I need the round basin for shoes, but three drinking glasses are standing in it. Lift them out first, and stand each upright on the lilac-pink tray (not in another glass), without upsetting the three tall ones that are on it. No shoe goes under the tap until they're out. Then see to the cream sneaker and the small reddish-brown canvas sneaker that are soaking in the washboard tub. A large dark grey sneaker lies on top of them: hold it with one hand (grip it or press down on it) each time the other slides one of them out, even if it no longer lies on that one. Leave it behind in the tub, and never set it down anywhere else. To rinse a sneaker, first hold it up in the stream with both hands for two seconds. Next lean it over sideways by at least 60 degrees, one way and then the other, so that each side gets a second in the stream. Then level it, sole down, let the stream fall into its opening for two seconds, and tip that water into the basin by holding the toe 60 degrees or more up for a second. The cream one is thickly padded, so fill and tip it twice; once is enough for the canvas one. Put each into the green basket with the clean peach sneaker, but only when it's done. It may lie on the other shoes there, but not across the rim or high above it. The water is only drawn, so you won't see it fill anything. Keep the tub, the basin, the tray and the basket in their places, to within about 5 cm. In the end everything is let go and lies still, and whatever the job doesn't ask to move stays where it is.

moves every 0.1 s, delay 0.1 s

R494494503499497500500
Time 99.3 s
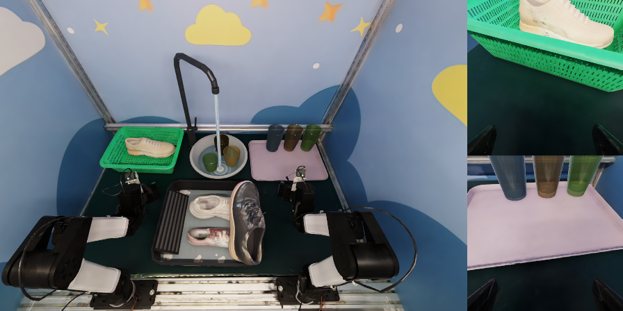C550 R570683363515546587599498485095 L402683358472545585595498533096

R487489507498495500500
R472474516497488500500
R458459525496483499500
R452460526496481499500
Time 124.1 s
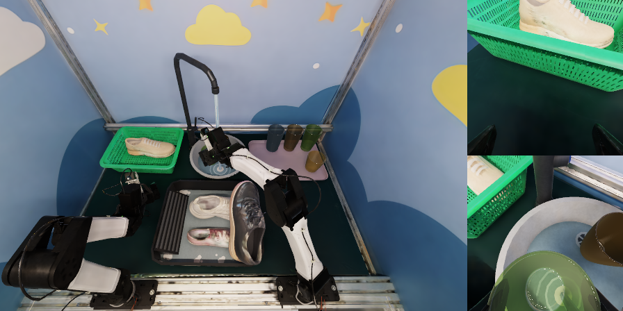C550 R474667394459570558583501556072 L402683358472546584595498533096

R502480498503500502500
R502490499
R501502500
R501510500
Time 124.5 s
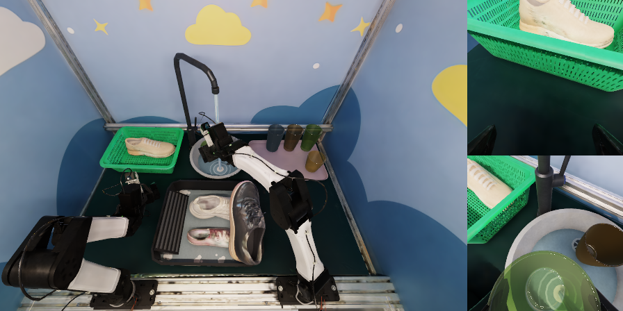C550 R474660393457567561583502556072 L402683358472546584595498533096

R501511500
R501510501
R500508501
R499506501
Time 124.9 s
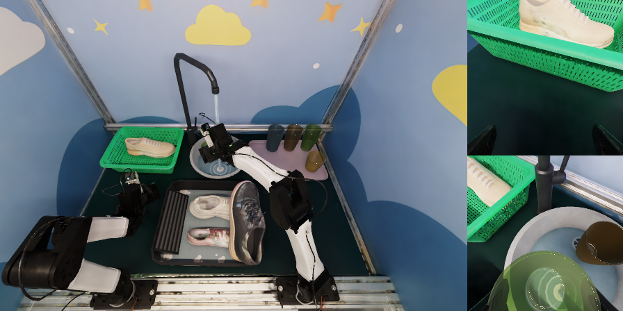C550 R474661393458568560583502556072 L402683358472546584595498533096

R499506501
R500506502
R499506501
R499506501
R509505501499502499500
R519504502499504499500
R532501501500507500500
R544492503501509501500
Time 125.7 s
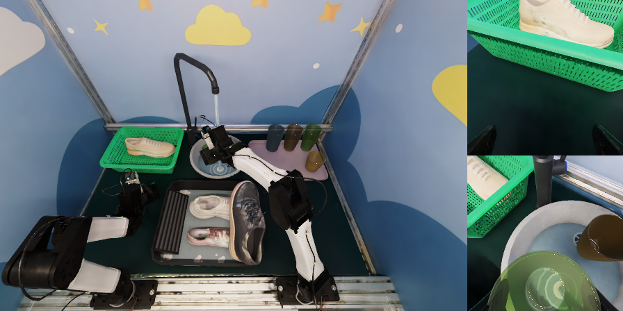C550 R477667392460571558583501555072 L402683358472546584595498533096

R551477505504511502500
R536462508507509504500
R533459507509509505500
R535465505508509504500
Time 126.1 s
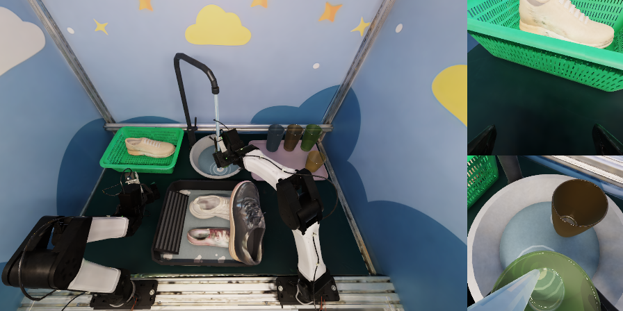C550 R491668394467572561588501547072 L402683358472546584595498533096

R544475502505510503500
R537477504505509502500
R539476505506510502500
R539476504506510502500
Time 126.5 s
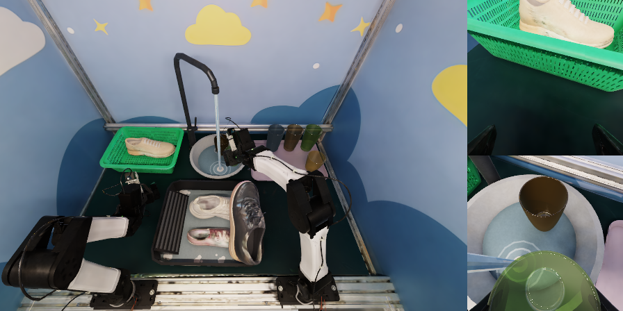C550 R503668394472572564592501539072 L402683358472546584595498533096

R544478502505511502500
R537476504506509502500
R539477504506510502500
R539479503506510502500
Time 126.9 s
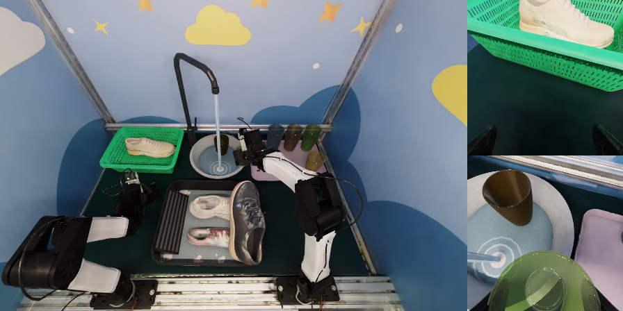C550 R514669394478572566595501531072 L402683358472546584595498533096

R544481502506510502500
R537479503506509502500
R537479504506509502500
R537479504506509502500
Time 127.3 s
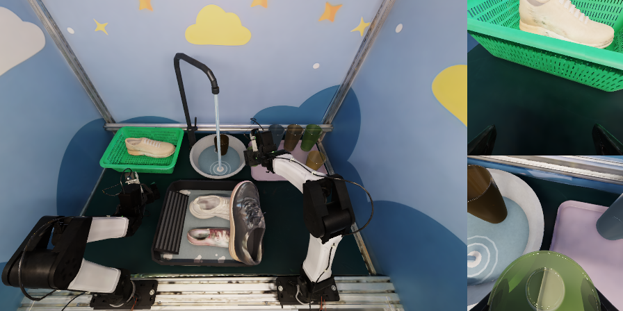C550 R526670394484572568598501522072 L402683358472546584595498533096

R543481502506510501500
R537481502505509501500
R537482502505509501500
R538482502506509501500
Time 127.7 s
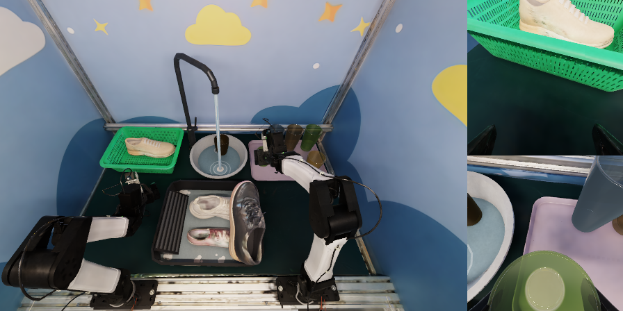C550 R540671395491572569599501512072 L402683358472546584595498533096

R543485501505510501500
R537484501505509501500
R536484503506508501500
R536485502506508500500
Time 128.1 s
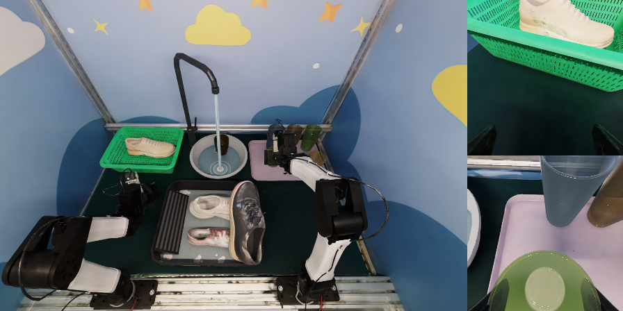C550 R552673395497572570600501503072 L402683358472546584595498533096

R542488502506509500500
R534486502506508500500
R533490502505508500500
R531494503505507500500
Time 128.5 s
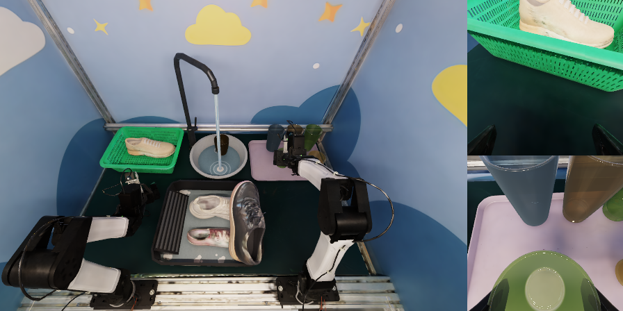C550 R564674395504571570600501493072 L402683358472546584595498533096

R527496502505506500500
R526504502504506500500
R519509502503504500500
R513510503502503500500
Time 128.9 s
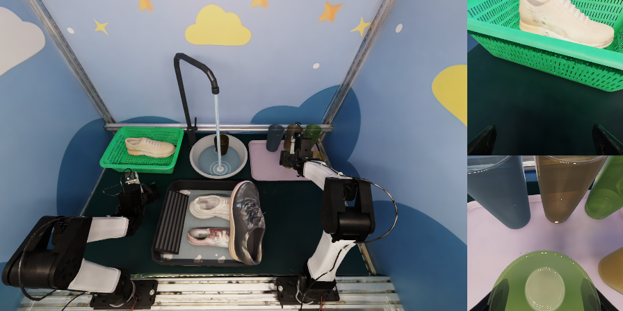C550 R571676395508569572599502488072 L402683358472546584595498533096

R508512503
R505510503
R504508502
R504507502
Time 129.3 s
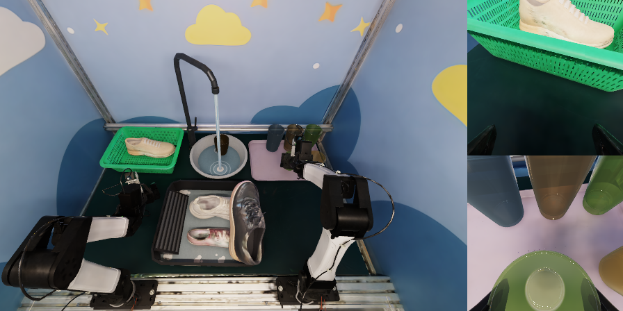C550 R572681395508569571599502487072 L402683358472546584595498533096

R504506502
R504503502
R504504502
R504504501
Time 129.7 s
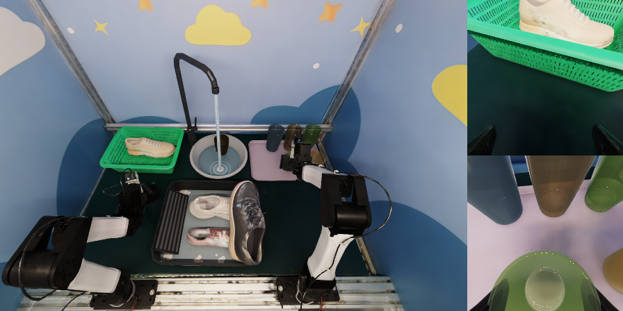C550 R573683395508569572599502487072 L402683358472546584595498533096

R504505501
R503504501
R504501501
R503498501
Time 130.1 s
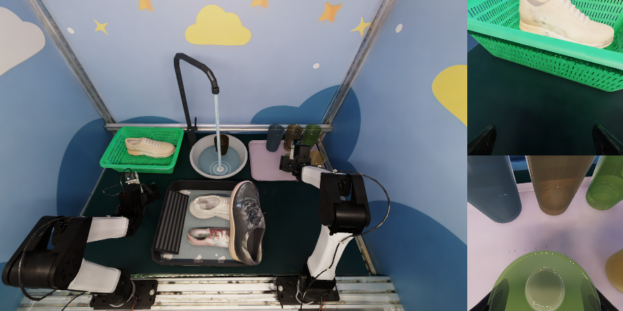C550 R573685395508569572599502487072 L402683358472546584595498533096

R503498501
R503498500501501500525
R503498500501501500525
R503499500500501500515
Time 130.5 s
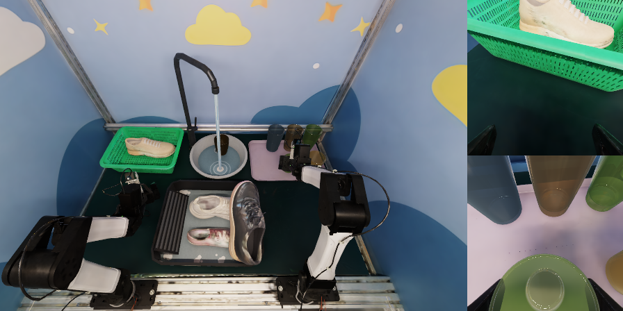C550 R573684396509568573599502487095 L402683358472546584595498533096

R503500499
R502500499
hold
hold
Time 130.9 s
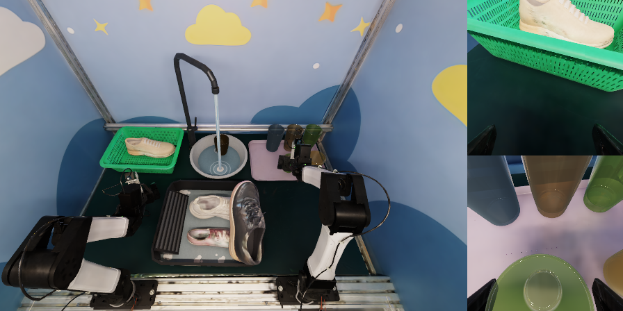C550 R573684396509568573599502486095 L402683358472546584595498533096

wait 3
R499491495
R498482492
R492464488501499499500
R486445485502497499500
R473439490503495500500
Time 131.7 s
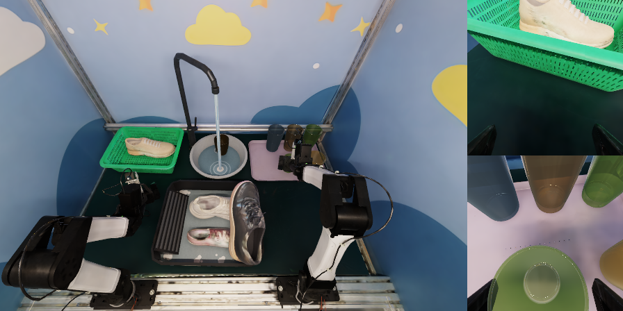C550 R573679392510569571599501485095 L402683358472546584595498533096

R461444495502492500500
R452461504501490500500
R451476506499490500500
R454483508498490500500
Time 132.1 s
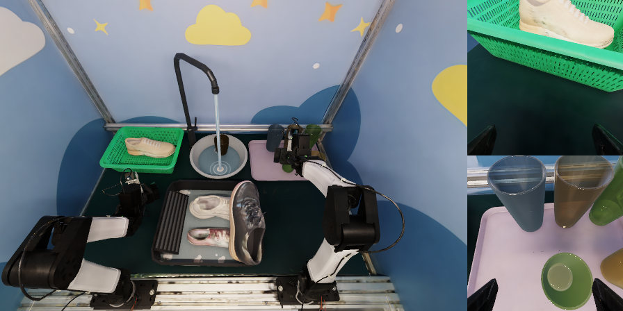C550 R560665393503567574600502495095 L402683358472546584595498533096

R455487511499491500500
R455493513499490500500
R454499512498490500500
R466501509498493500500
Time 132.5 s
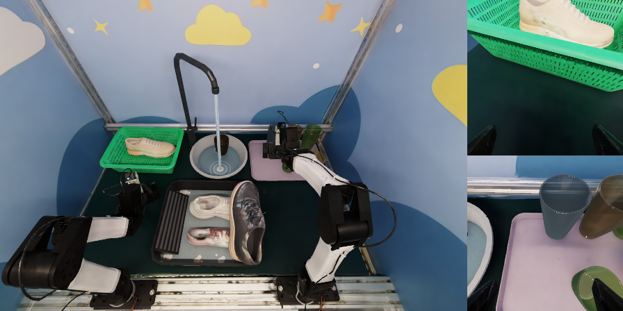C550 R547661397495567574600502505095 L402683358472546584595498533096

R465499510499492500500
R462498512500492500500
R454497515500490500500
R461499511500491500500
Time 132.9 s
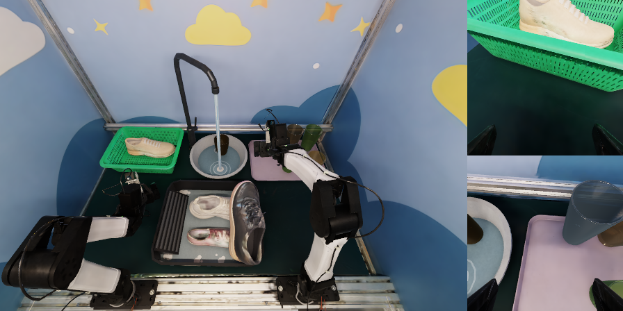C550 R536661401490568573599501512095 L402683358472546584595498533096

R461500510499491500500
R461500510499491500500
R454499514500489500500
R461501509500491500500
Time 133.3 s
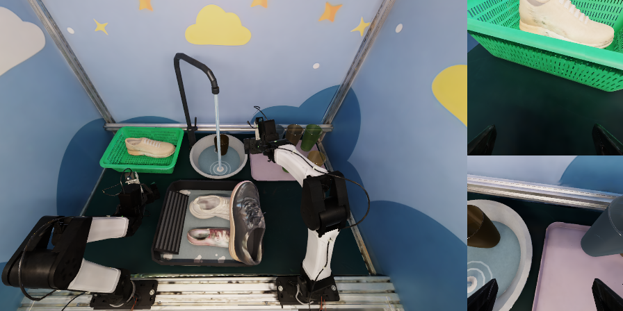C550 R527661404486568572598501517095 L402683358472546584595498533096

R460503508499490500500
R459504509499489499500
R453504513500488499500
R460505508500489499500
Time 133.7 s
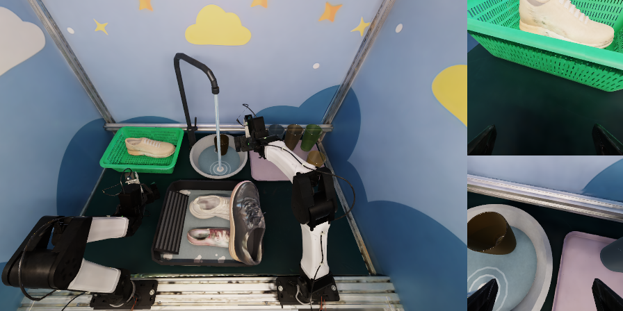C550 R514661409480567571597501526095 L402683358472546584595498533096

R460508505499489499500
R464507505499490500500
R465506508499490500500
R467506505499491500500
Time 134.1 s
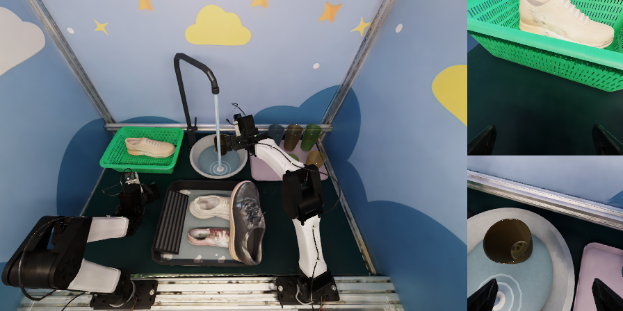C550 R504663412475567570595501533095 L402683358472546584595498533096

R470507503499491499500
R476506500499493499500
R479505500499493499500
R482505500499494500500
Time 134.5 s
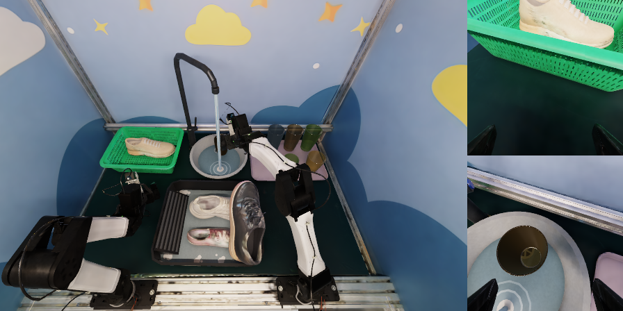C550 R499664413473568568593501536095 L402683358472546584595498533096

R482504501500494500500
R481505500500494500500
R480505500500494499500
R479505500500493500500
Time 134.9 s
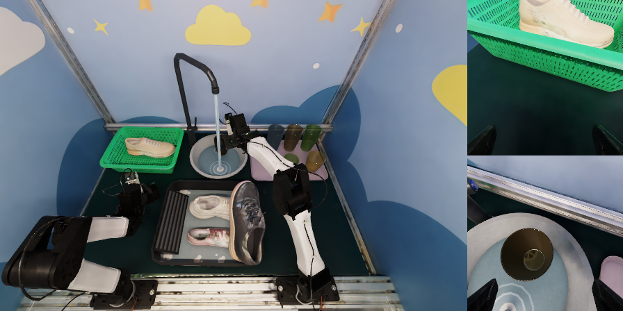C550 R497664414471568568593501538095 L402683358472546584595498533096

R483504500500494500500
R487504498499495500500
R490503498499496499500
R490503498500496500500
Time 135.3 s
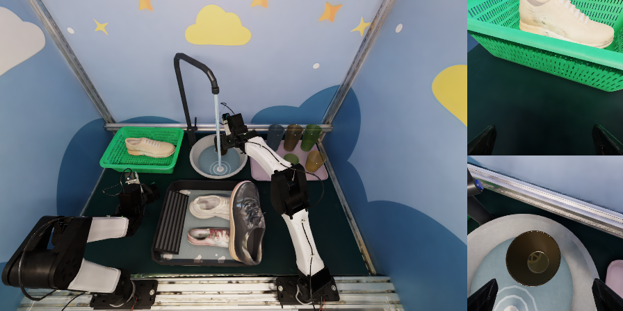C550 R494665414470568567592502540095 L402683358472546584595498533096

R490503498500496500500
R490504498500496500500
R491504498500496500500
R493502499500497500500
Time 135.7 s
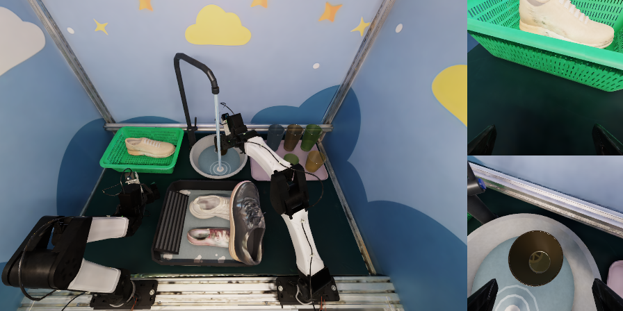C550 R493665414469568566591502541095 L402683358472546584595498533096

R496499501
R499496502
R500496501
hold
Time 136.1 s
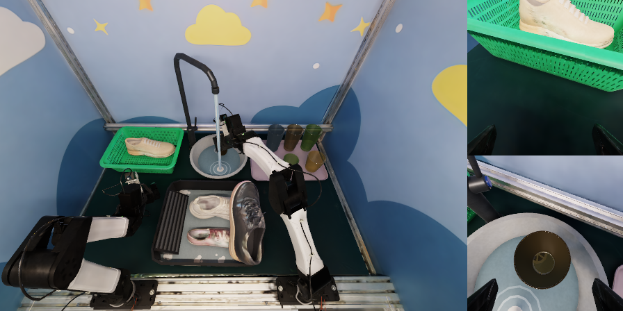C550 R491666414467568565590502543095 L402683358472546584595498533096

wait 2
R500504503
R498508505
R494518511
R491527516
R489533519
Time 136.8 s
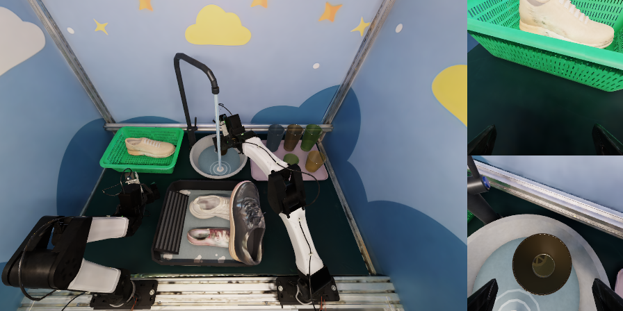C550 R490669417467568565590502543095 L402683358472546584595498533096

R488535519
R490526515
R492517511
R495506506501501500495
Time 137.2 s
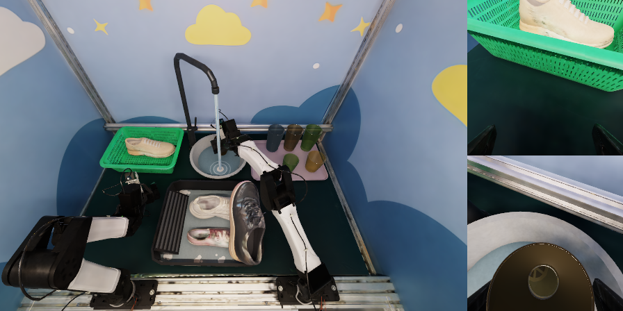C550 R487680422468569565590501544095 L402683358472546584595498533096

R497500503501501500495
R499499501501501500492
R500503499500501500492
R501504499499501500492
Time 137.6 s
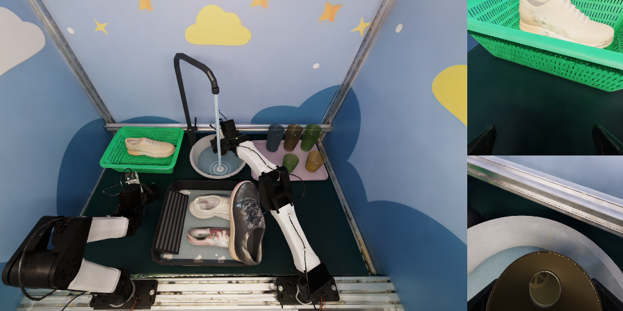C550 R486679423467568566590501544086 L402683358472546584595498533096

R501504499499501500492
R501503499500501500492
R501503499500501500492
R500501499500501500492
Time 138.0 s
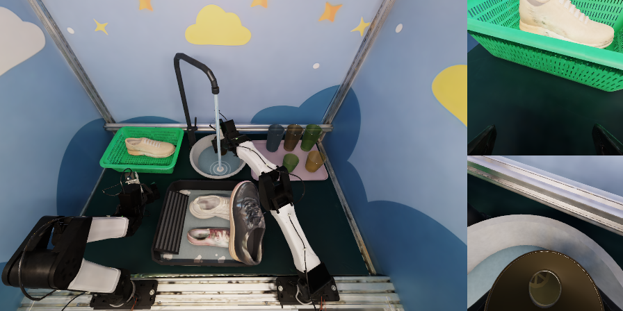C550 R486681422467569565590501544076 L402683358472546584595498533096

R499494501501500501492
R499491502502500501492
R499491502502500501495
R499491502502500501495
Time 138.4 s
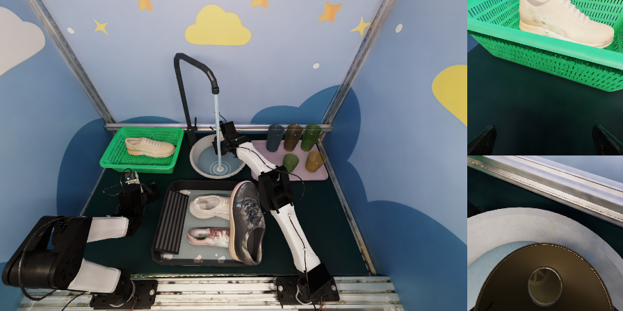C550 R487682422468570564590501544072 L402683358472546584595498533096

R500485500502500501506
R501478497
R504463491
R507447484
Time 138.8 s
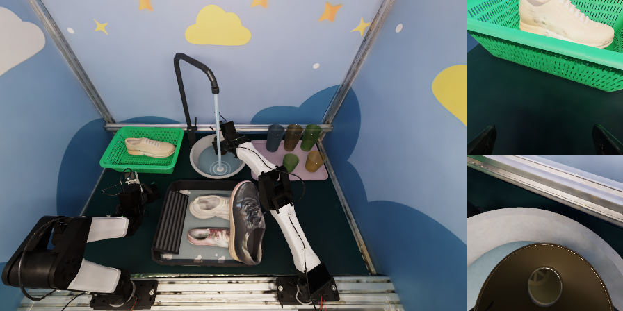C550 R487682421468570564590502544072 L402683358472546584595498533096

R510433480
R511425479503500501500
R510437482
R509457483
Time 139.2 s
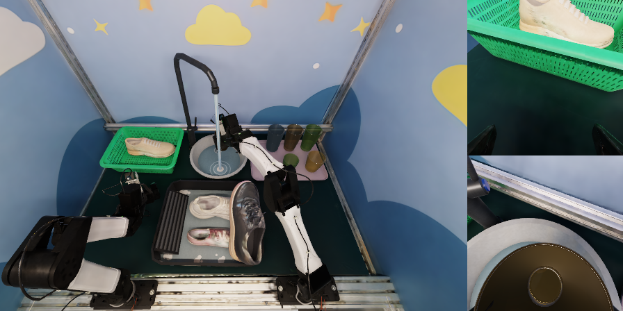C550 R488665417467567566590502544072 L402683358472546584595498533096

R507481488
R506493492497500499500
R504493494
R503490496
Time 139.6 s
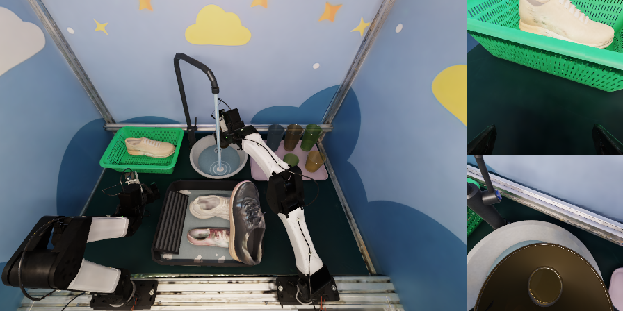C550 R490660414467569565590502544072 L402683358472546584595498533096

R503489497
R503489498
R503488498
R502487499
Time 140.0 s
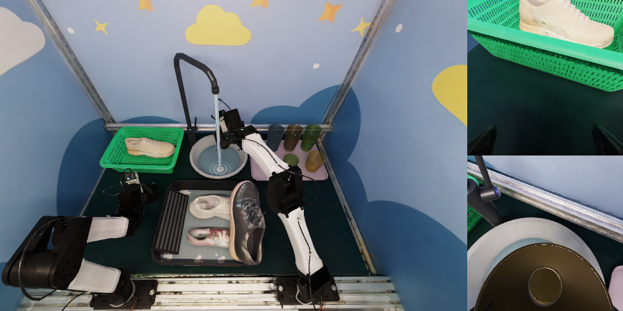C550 R490661414467570564590502544072 L402683358472546584595498533096

R502487500
R501490501
R500495501
hold
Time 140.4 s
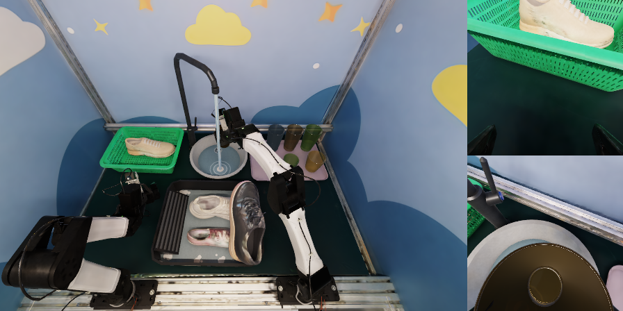C550 R490657413467568565590502544072 L402683358472546584595498533096

hold
R500502501
R500502501
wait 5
R500503500
R500503500
R500503500
R508501498500501499500
R517498495500502499500
R530495491500504499500
R541487491501506500500
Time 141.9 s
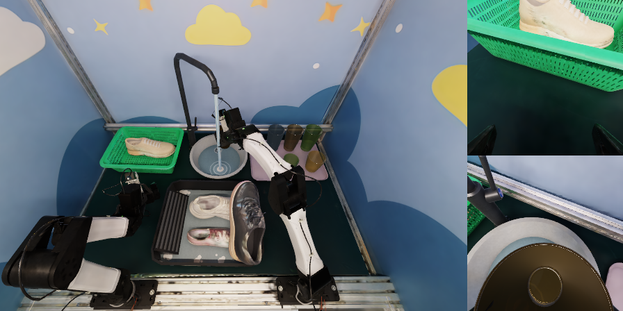C550 R492659412468570564590502543072 L402683358472546584595498533096

R546480493503507501500
R546482494505507502500
R545489493504506501500
R543497491503505501500
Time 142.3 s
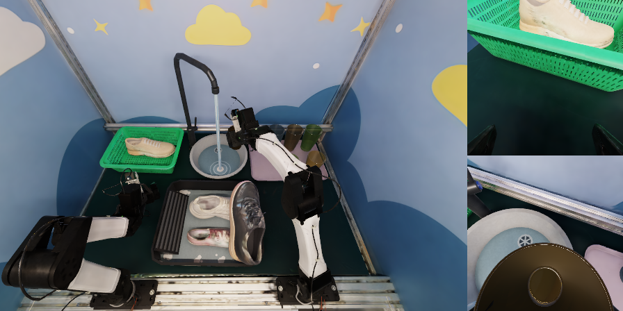C550 R508655407473570566593502536072 L402683358472546584595498533096

R542504492503505500500
R543508492503505500500
R542508492503504500500
R540510492503504501500
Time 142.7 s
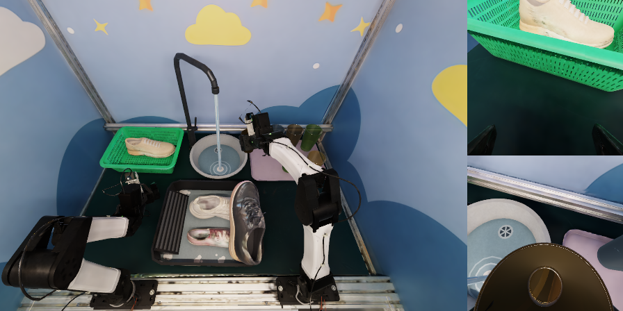C550 R523659404479571568596501528072 L402683358472546584595498533096

R538512492503504501500
R534513492503503501500
R530518493503503501500
R527522494504502501500
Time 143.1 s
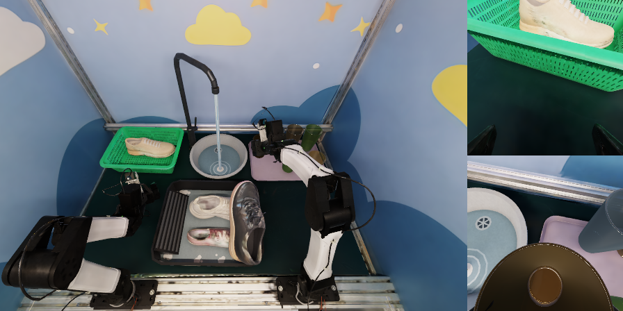C550 R535664401483571569597502522072 L402683358472546584595498533096

R519518496504501501500
R513517499504500500500
R508514501504500500500
R506514501504499501500
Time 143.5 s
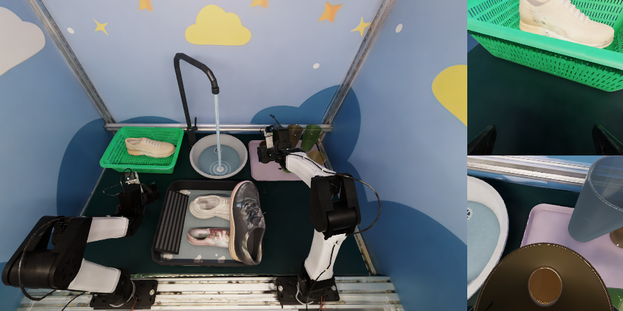C550 R541670399485570570598501520072 L402683358472546584595498533096

R505517500
R504517500
R502517500
R500519500
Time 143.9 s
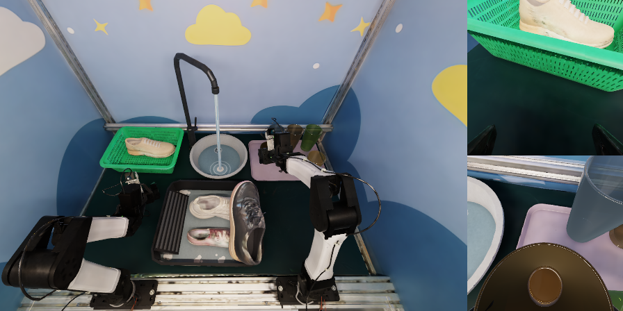C550 R542673399485568572598502519072 L402683358472546584595498533096

R501521499
R501523498
R501527498497499499500
R501528497497499499500
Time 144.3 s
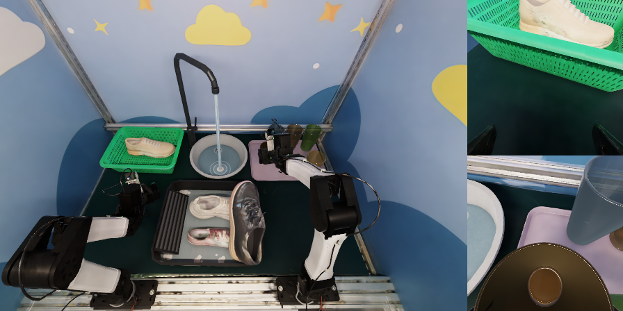C550 R542673400484566574598501520072 L402683358472546584595498533096

R501527497496499499525
R501525496496499499525
R501523496496499499515
R501525495495499499500
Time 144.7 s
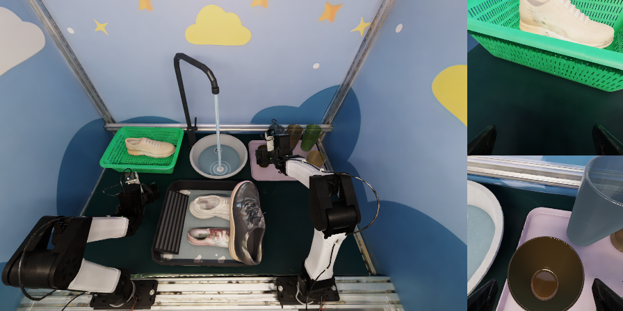C550 R542673401484565575598501520095 L402683358472546584595498533096

R501526494495499499500
R501525494494499499500
R501518495495499499500
R501507498
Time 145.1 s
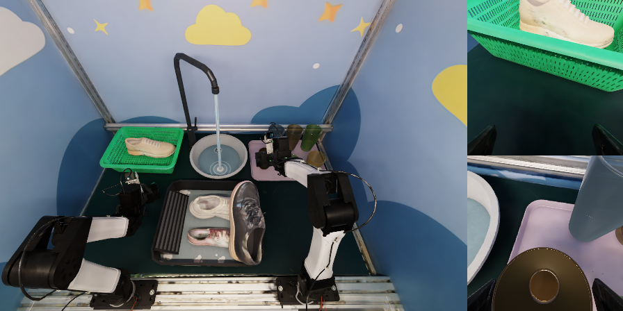C550 R542679400484568572598501520095 L402683358472546584595498533096

R501501498
hold
hold
hold
